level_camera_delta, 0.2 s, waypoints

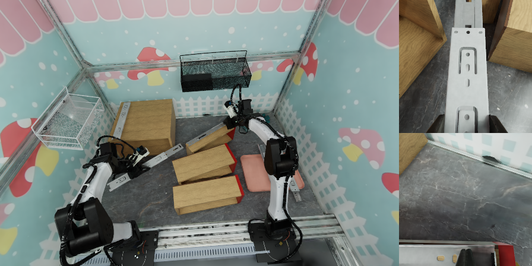R 132 718 666, -52 66 54, 81 17 57, 0. L -288 725 388, 56 72 42, 59 2 -81, 41. Camera 863, -2 77 63, 100 3 0

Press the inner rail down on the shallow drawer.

R503510497496501498500 L503495486498502499459
